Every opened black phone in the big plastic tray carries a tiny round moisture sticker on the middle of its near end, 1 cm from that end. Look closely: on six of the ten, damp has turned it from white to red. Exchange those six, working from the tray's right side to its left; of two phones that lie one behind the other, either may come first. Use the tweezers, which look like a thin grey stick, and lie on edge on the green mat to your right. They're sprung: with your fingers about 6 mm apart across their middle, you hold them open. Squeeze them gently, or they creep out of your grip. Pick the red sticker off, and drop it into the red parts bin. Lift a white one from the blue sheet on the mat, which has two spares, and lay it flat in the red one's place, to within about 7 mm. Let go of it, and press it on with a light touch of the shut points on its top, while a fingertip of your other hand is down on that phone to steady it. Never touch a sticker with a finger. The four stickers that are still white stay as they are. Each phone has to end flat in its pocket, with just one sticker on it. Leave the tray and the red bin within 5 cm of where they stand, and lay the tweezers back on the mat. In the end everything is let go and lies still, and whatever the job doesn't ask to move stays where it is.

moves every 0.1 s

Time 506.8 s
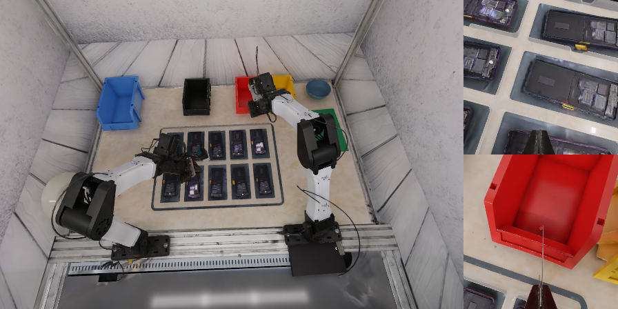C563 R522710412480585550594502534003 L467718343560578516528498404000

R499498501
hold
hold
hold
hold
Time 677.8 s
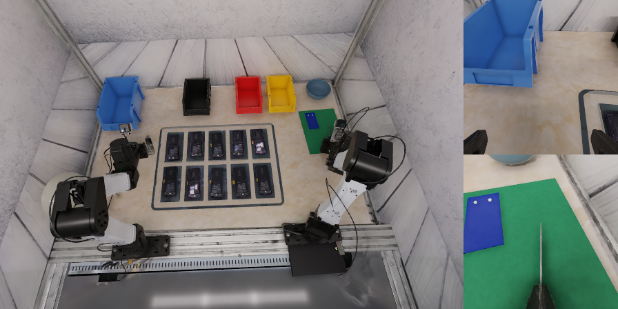C563 R603728386513556582599502483002 L401707376484544589599505515092

hold
R500500500500500500528
R500500500500500500528
R502494503502500499540
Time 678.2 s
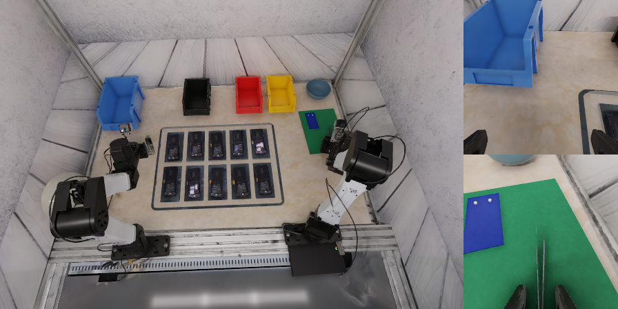C563 R603728386513556582599502483034 L401707376484544589599505515092

R504487507503500498540
R506476512506500497540
R509466517509500496533
R511453523512500494520
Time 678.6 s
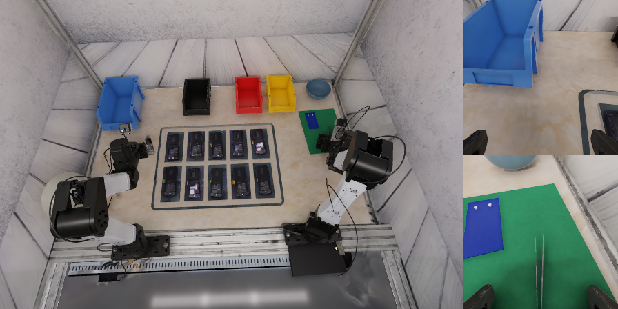C563 R604726387513554583599501484088 L401707376484544589599505515092

R512443525515500493507
R512437525516500492500
R511437523516500492500
R508451517512500494500
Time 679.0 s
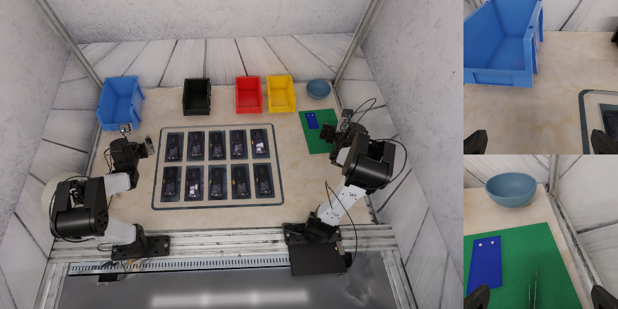C563 R607715393516544588599498483092 L401707376484544589599505515092

R505464512508500496500
R503476507505500498500
R502480506504500498500
R502480506504500498500
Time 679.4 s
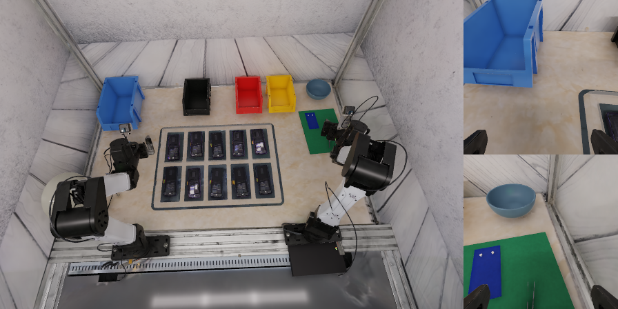C563 R608711395517540590599497483092 L401707376484544589599505515092

R502480505504500498500
R502483505504500498500
R501490503
R500498501
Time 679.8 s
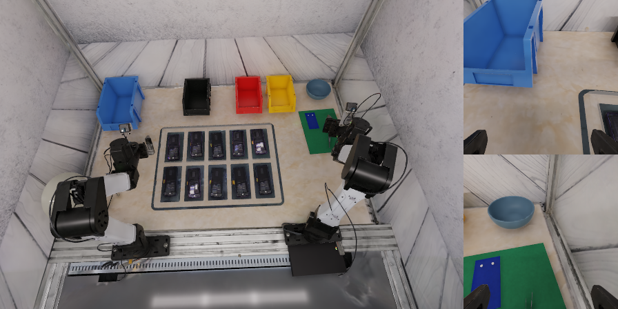C563 R608705396517536592598495483092 L401707376484544589599505515092

hold
hold
hold
hold
